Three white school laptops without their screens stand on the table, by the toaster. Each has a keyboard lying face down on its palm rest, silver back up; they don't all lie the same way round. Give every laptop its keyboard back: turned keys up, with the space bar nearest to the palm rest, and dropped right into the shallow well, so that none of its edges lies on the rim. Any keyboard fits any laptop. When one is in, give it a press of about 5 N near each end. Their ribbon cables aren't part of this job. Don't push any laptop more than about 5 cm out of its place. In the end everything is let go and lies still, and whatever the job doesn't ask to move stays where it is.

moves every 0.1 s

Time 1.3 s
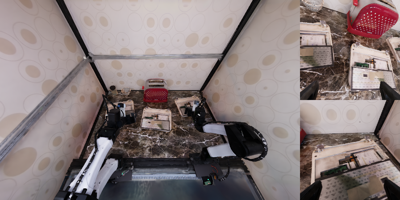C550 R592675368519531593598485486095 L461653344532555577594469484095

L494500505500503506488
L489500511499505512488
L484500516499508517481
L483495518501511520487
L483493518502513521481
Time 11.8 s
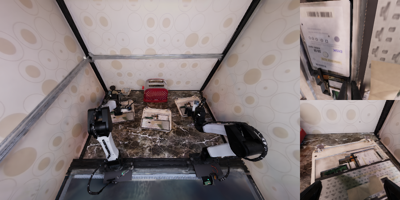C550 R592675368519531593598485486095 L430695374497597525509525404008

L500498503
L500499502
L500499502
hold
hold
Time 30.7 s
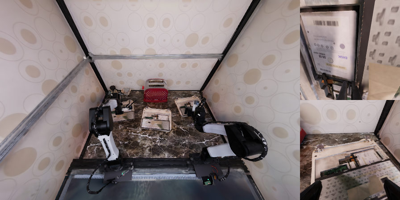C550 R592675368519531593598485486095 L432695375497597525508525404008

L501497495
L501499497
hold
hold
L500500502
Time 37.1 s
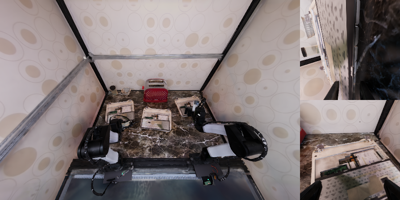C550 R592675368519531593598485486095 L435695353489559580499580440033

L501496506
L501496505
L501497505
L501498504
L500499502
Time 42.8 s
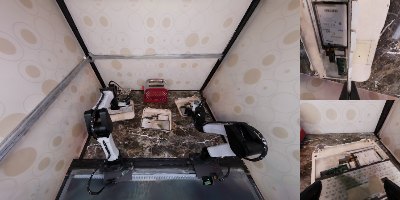C550 R592675368519531593598485486095 L429673368492599507511508401004

L500496510494501499497
L499496517495501499497
L499497519495501500497
L499498516494500500497
L499498513495500500497
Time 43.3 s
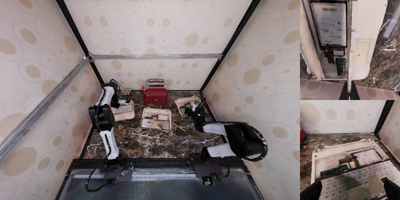C550 R592675368519531593598485486095 L429672371493600496511497401004

L500498510
L501498506
L501498506
L501498510503502500497
L501498512504502500497
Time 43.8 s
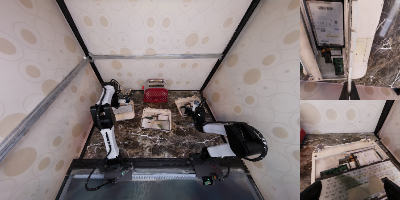C550 R592675368519531593598485486095 L428672370493599492512493401004

L501499511504502500497
L501501508503502500497
L501501507
L501501505
L500501504
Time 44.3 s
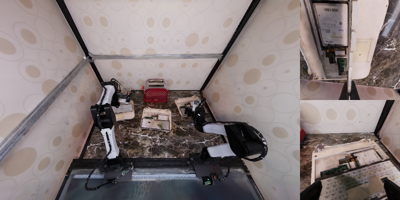C550 R592675368519531593598485486095 L429672372493600494511495401004

L500500502
hold
hold
hold
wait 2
L501506499500500499497
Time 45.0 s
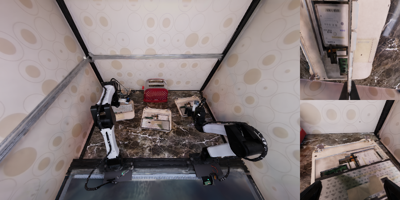C550 R592675368519531593598485486095 L429672373493600495510496401004

L501511499500500498497
L502514498
L501512498
L501508499
L501506499
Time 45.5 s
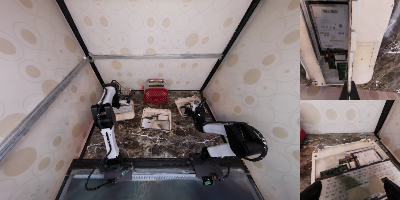C550 R592675368519531593598485486095 L429677373494600494510495401004

L503503498501500498497
L506501498
L508499497
L510500496
L510500496
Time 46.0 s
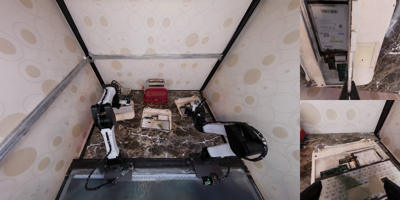C550 R592675368519531593598485486095 L429678373494600495510496401004

L510500496
L509499497
L509499497
L509499497
L509499497
L505498497
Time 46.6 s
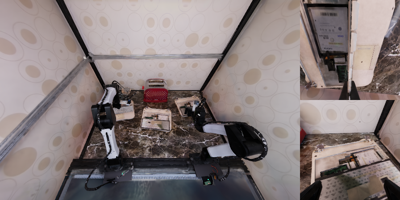C550 R592675368519531593598485486095 L430678373494600495510496401004

L504498497
L504498498
L504498498
L504498499
L504498499
L504498499
L504498499
L504498499
L503498499
L503498499
L503498499
L503498499
L503498499
L503498499
L499504503501500491514
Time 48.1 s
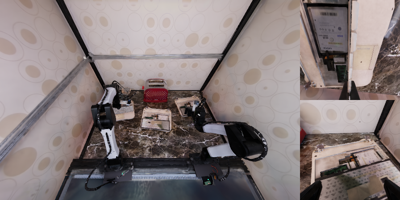C550 R592675368519531593598485486095 L431678372495600495510496401005

L495509506502500484508
L492513513503500486511
L479515520503499496500
L471519522502498503500
L470524517499497506500
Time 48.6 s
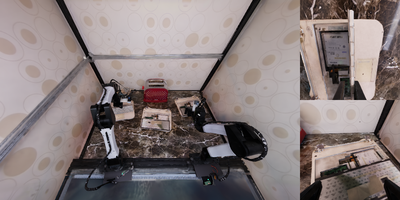C550 R592675368519531593598485486095 L438676376515599499506498400016

L469527512498497508512
L468526511498496509512
L467525513499496509506
L467525514499496509500
L467526514498496509500
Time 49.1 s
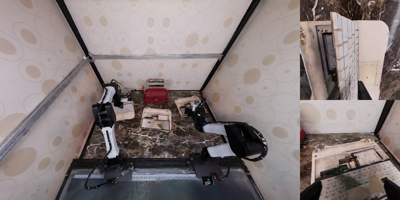C550 R592675368519531593598485486095 L438678378516599499505498400028

L467526512498496509500
L467524509498496510500
L468523505498496510500
L468521505498496510500
L468521505498496510500
L468521505498496510500
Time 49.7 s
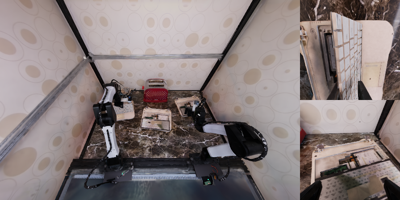C550 R592675368519531593598485486095 L438679380517599499506498400028

L467521505498496510500
L469519505498496510500
L474513504500497509500
L482504503501499508500
L491499502501500506500
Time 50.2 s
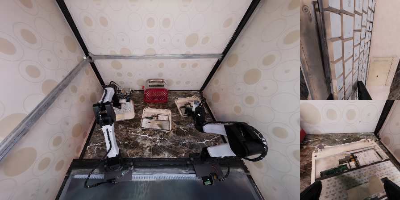C550 R592675368519531593598485486095 L430685381511599498509497400028

L496499499500500503500
L499498498
L501498498
L501498498
L502498498
L502498498
L502499498
L502499498
L502499498
L502499499
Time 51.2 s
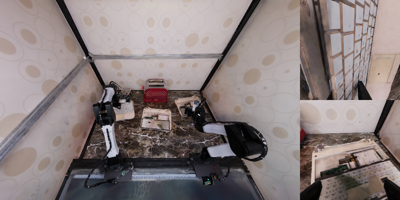C550 R592675368519531593598485486095 L429685381508600498509497400028

L501498499
L501498499
L501498499
L502498499
L501498499
L501503501500500500518
L501509503500500500518
L500513506500500500524
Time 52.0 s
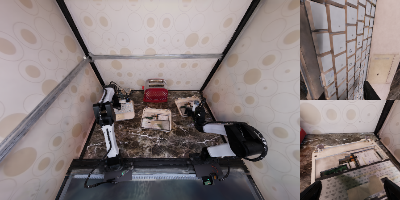C550 R592675368519531593598485486095 L429686381508600497509496401049

L499516508501500500515
L499517509501500500508
L499520509500500500508
L499521508500500500508
L499524508499500500505
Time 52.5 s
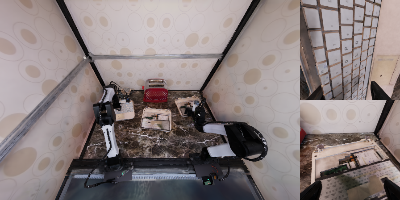C550 R592675368519531593598485486095 L429687382508600499509498400067

L499524508
L499525507
L499524505
L499521504
L499519502
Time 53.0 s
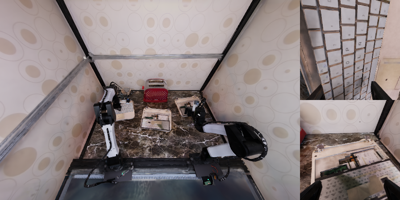C550 R592675368519531593598485486095 L429689383508600499509499400068

L499519502
L500519502
L500518502
L500518502
L500516501
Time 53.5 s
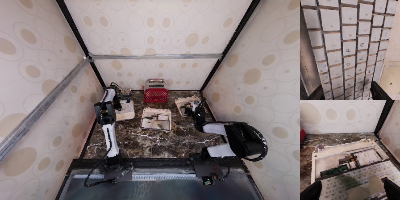C550 R592675368519531593598485486095 L428692385508600500509499400068

L500510498
L500503496
L500500495
L501499495
L501499495
L501500495
L500500495
L500500496
L501499496
L501499496
L501500496
L500500496
L500500496
L500500496
L501500496
L501500496
L500500496
L500500496
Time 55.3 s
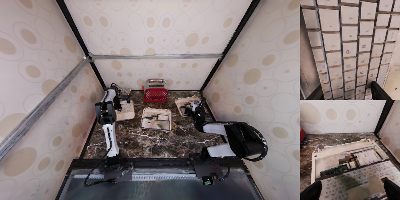C550 R592675368519531593598485486095 L428694385508600499509499400069

L500500496499500500526
L501500497499500500526
L500499502501500500514
L499498508504500500500
L498498508504500501500
L499498508504500500500
L498497513504500500500
